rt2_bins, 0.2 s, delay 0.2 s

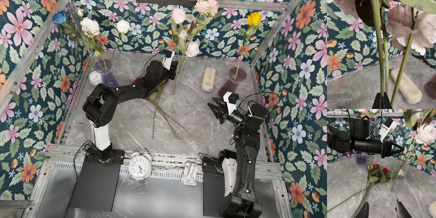R 218 -200 278, 61 78 -11, 79 -62 0, 34. L 462 -28 245, 81 -58 -12, -56 -82 11, 3. Camera -183 -6 946, 46 3 -89, 8 -100 1

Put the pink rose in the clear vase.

0 128 128 128 128 128 128 163 128 128 126 128 129 128 255
